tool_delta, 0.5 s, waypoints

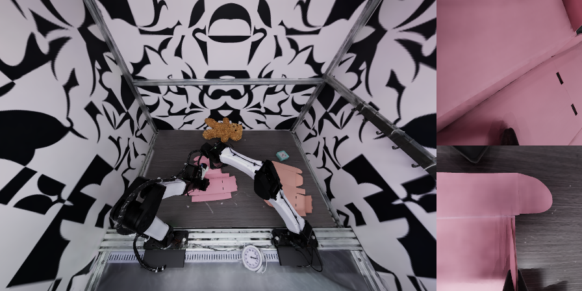R 14 737 431, 12 93 34, 99 -15 7, 1. L -60 785 327, 53 79 31, 83 -40 -39, 0. Camera 802, 0 78 62, 100 0 0

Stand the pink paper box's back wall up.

R497505500495499501499 L483496502502492498500
